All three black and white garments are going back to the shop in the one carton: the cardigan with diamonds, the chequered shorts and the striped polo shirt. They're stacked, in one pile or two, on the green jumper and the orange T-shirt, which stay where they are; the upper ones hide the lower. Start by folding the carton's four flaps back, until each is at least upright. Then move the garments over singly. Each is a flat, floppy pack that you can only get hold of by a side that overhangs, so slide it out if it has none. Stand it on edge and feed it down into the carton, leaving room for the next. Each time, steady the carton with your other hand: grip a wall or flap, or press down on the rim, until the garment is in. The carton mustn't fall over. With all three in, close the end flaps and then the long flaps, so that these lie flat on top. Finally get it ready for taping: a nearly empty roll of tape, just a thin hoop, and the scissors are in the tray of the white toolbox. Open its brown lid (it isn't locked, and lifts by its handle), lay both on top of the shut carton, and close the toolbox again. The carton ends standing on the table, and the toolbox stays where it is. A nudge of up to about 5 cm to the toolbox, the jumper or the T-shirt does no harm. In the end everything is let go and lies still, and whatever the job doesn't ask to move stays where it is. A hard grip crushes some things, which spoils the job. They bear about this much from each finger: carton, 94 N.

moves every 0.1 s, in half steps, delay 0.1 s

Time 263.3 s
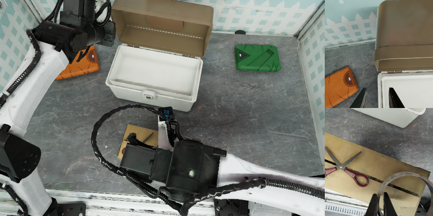C567 R506646282488590542599507514005 L462638374518571568596502473032

R494546499 L513524538
R498550498498500500495 L512522544
R496534499 L512508546500502498500
R494518499 L511498542502502498500
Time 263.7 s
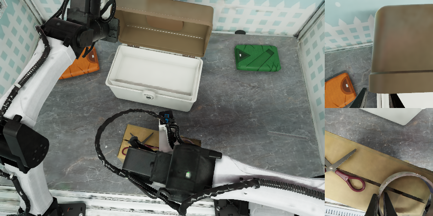C567 R507652281490590542599505514005 L465641382518569570596502473032

R492508499 L503502523
R494508499 L495510505
R496510499 L491516491492500501468
R496510497 L492516487492500501468
